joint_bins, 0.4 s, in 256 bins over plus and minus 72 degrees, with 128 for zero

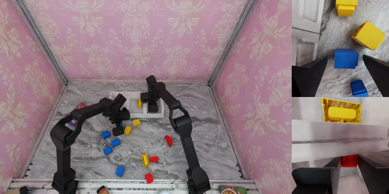R joints 21 143 123 -50 -1 -71, 526 -100 28, 31 14 -94, 95 2 32, 27. L joints -29 117 81 -49 6 46, 338 97 26, 4 -13 -99, -97 -24 0, 73. Camera -121 -64 880, 63 0 -78, 1 -100 0

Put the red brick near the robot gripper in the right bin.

128 128 127 129 128 128 169 128 128 128 128 128 128 49
